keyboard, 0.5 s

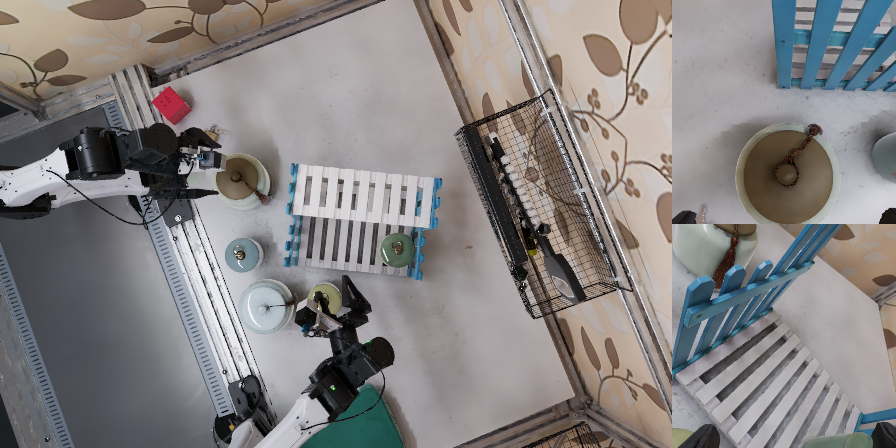R -6 1100 -82, -21 43 88, 71 -56 44, 77. L -253 1068 168, 66 75 -4, -6 0 -100, 90. Camera 1296, 0 100 5, 100 0 0

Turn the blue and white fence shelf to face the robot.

R> d25 r30 w35 i11 l15 x1
